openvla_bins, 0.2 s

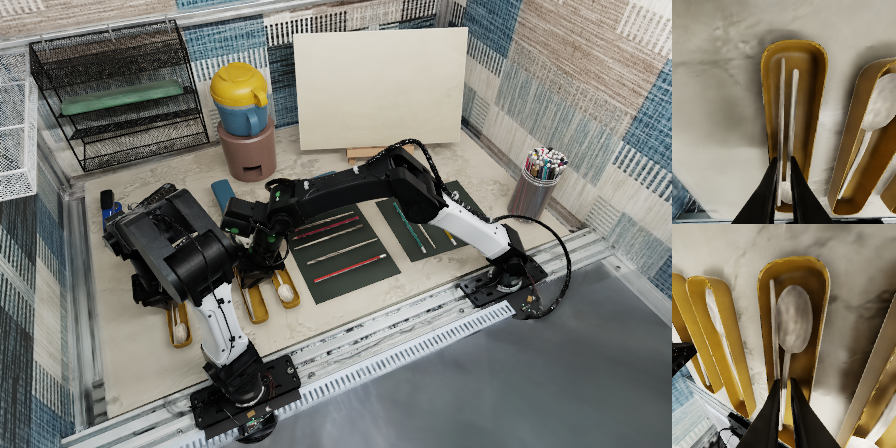R -195 131 1003, -40 70 59, 83 1 55, 13. L -349 168 959, 0 66 76, 94 -27 23, 13. Camera 851, 0 -67 -74

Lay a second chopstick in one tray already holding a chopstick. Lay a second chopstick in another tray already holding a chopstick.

131 113 113 129 124 132 32 137 112 115 137 126 139 32
